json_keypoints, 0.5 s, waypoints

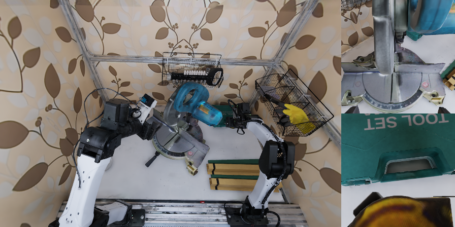R 493 -336 121, 52 -8 -85, -12 -99 2, 72. L 272 152 439, 63 -58 -52, -67 -74 1, 72. Camera -92 96 909, 65 -2 -76, -1 -100 2
{"right": {"points": [430.4, -326.3, 222.5, 498.6, -290.3, 119.7, 487.8, -381.5, 121.7]}, "left": {"points": [196.7, 221.6, 501.7, 241.3, 118.3, 439.7, 303.1, 186.0, 439.0]}}

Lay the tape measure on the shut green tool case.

{"right": {"points": [511.5, -347.8, 234.8, 587.0, -322.1, 138.7, 579.2, -391.1, 139.2]}, "left": {"points": [196.6, 221.6, 501.7, 241.2, 118.3, 439.8, 302.9, 186.0, 439.1]}}
